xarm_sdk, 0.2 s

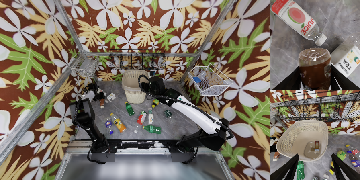R 380 -32 342, 87 22 -44, 19 -98 -11, 83. L 439 423 59, 42 -3 -91, 19 -98 12, 60. Camera -48 64 797, 63 0 -78, 0 -100 0
right.set_servo_cartesian([379.9, -32.5, 342.3, -165.4, -63.1, -2.3])
right.set_gripper_position(739)
left.set_servo_cartesian([439.3, 423.1, 59.0, 172.6, -24.1, 14.0])
left.set_gripper_position(532)

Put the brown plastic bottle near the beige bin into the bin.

right.set_servo_cartesian([343.1, -46.5, 328.3, -166.0, -55.8, -3.2])
right.set_gripper_position(781)
left.set_servo_cartesian([428.9, 397.7, 104.3, 176.7, -28.1, 10.1])
left.set_gripper_position(172)
